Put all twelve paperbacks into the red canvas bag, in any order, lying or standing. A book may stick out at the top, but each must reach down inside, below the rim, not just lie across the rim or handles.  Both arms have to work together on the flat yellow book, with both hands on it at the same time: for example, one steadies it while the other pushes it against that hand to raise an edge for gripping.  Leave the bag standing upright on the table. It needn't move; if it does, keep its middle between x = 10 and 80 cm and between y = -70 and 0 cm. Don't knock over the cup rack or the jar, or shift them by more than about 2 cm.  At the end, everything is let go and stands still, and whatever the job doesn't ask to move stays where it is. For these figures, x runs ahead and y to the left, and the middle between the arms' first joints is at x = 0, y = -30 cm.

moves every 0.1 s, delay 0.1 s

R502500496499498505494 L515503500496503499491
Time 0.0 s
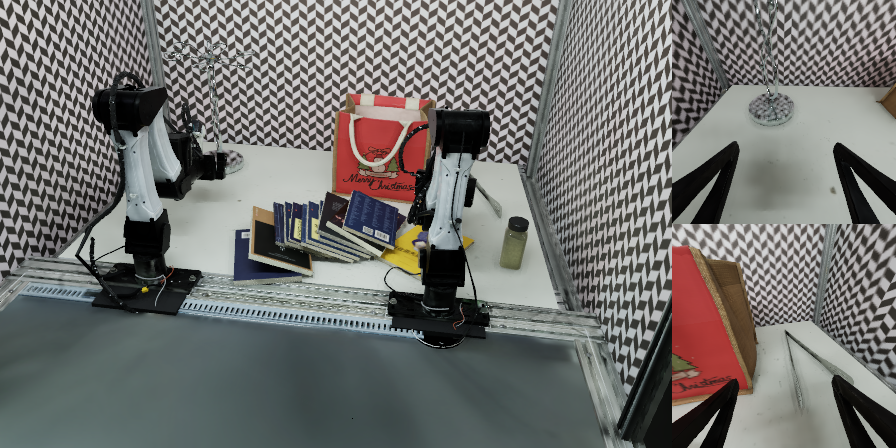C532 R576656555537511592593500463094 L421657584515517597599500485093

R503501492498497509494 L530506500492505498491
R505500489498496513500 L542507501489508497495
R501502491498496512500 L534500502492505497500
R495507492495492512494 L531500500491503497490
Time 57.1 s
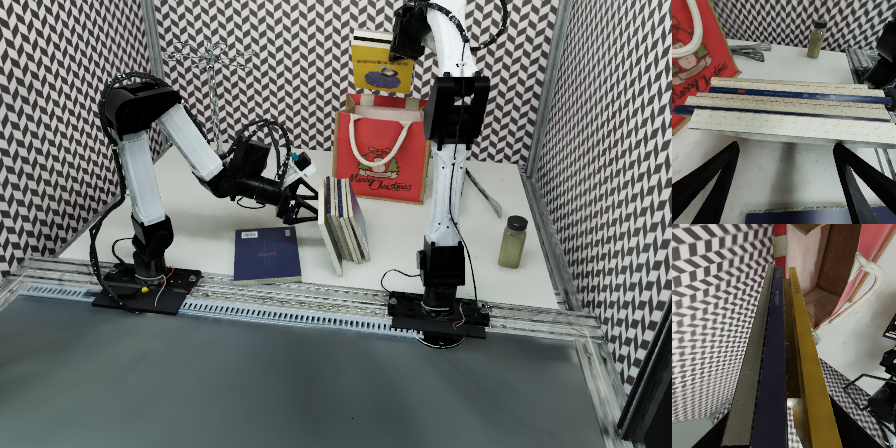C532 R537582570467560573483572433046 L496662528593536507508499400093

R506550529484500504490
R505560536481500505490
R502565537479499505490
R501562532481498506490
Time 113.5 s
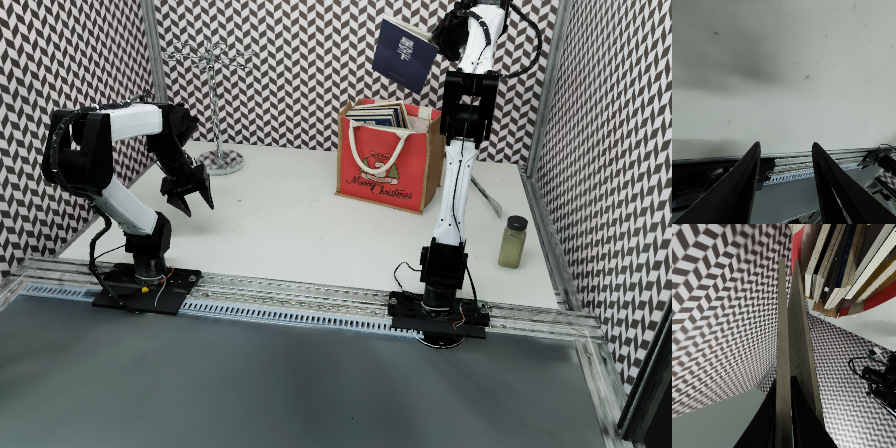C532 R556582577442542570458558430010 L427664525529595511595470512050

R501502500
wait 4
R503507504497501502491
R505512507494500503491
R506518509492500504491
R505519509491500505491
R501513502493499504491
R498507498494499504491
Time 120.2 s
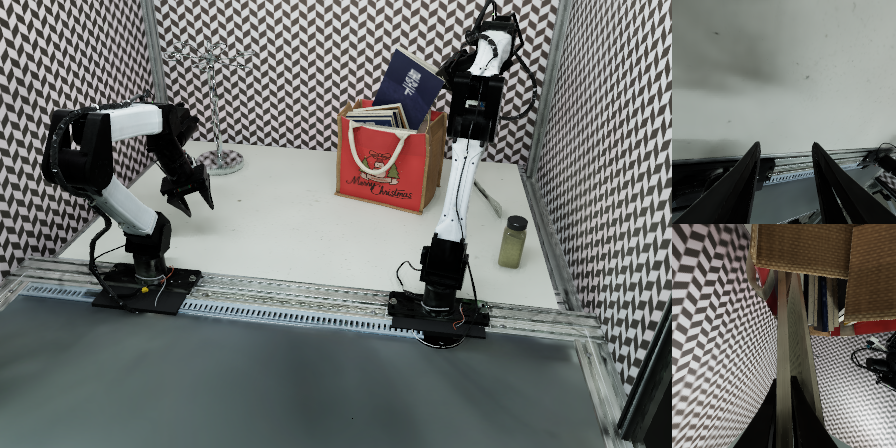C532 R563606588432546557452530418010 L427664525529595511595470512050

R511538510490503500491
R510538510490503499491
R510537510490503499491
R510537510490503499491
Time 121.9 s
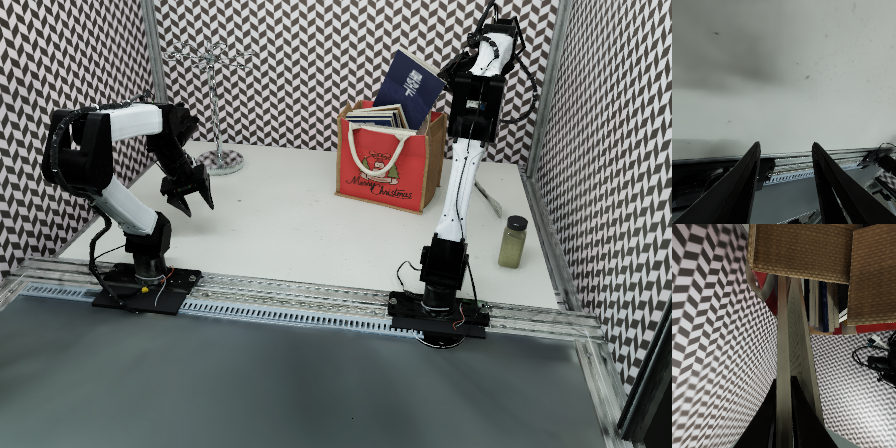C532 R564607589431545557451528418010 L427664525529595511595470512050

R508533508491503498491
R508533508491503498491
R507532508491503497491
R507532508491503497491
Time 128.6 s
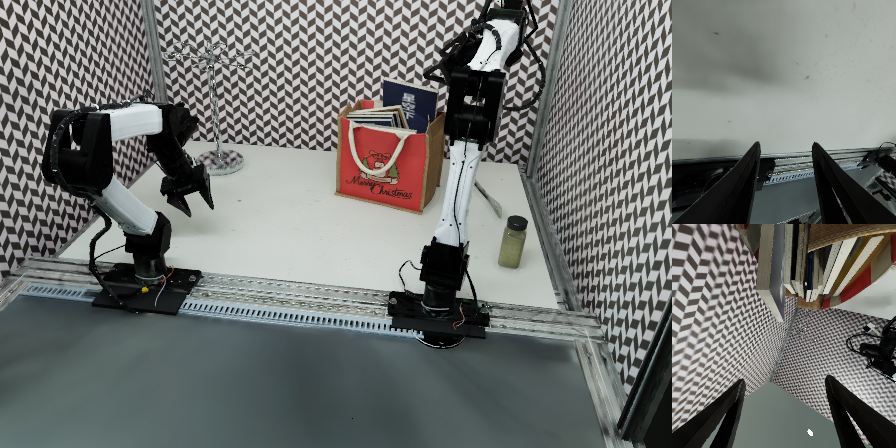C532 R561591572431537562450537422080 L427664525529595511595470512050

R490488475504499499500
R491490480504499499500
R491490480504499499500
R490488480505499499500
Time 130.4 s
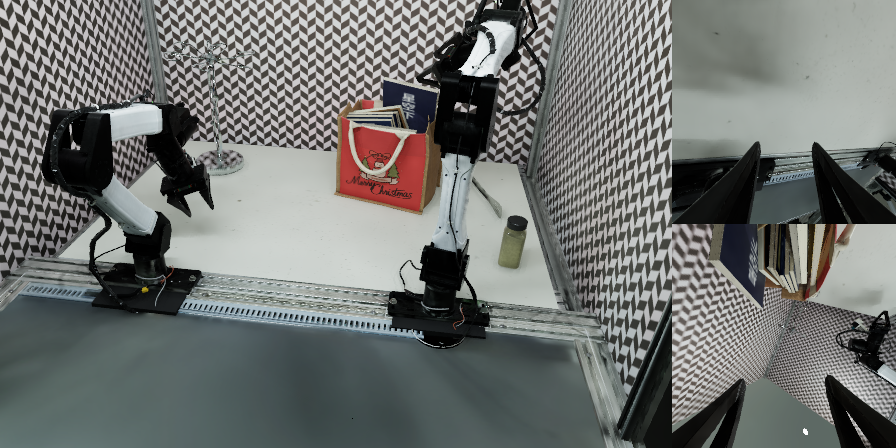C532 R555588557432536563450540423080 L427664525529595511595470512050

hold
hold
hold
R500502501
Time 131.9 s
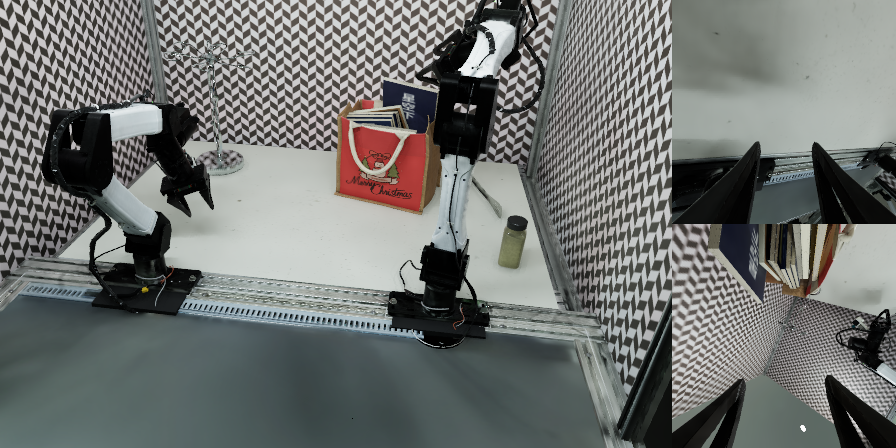C532 R554587557431534564450541424080 L427664525529595511595470512050

hold
hold
hold
hold
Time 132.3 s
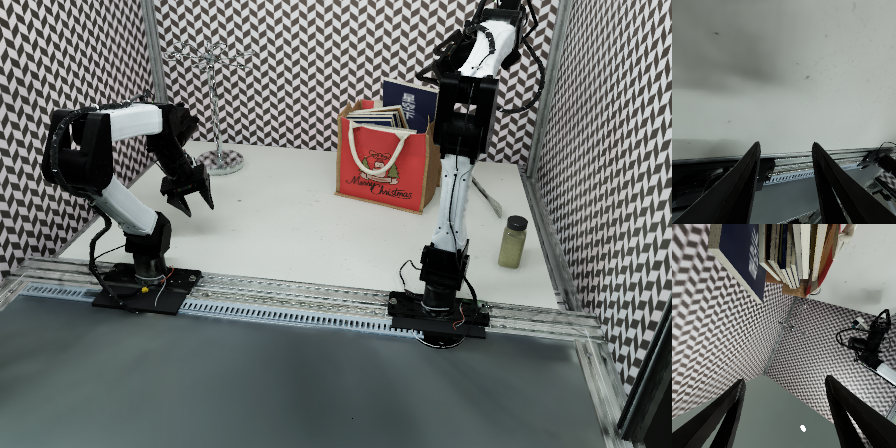C532 R554587557431534564450541424080 L427664525529595511595470512050

done
